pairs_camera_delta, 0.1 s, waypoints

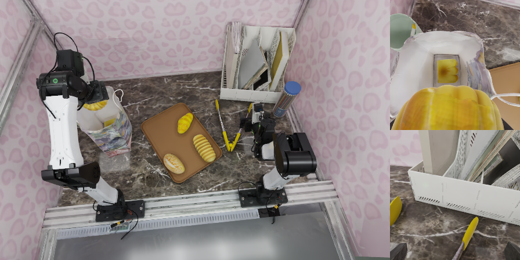R 266 -83 1039, -13 -73 68, 99 -16 2, 93. L -373 -120 796, -15 0 99, 95 -29 14, 80. Camera 979, -2 -48 -88

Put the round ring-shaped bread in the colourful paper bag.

R: position x=+0 y=+0 z=+0 | L: position x=-3 y=+18 z=+53 rotation rx=-9.9 ry=+2.9 rz=-1.3 grip=-12
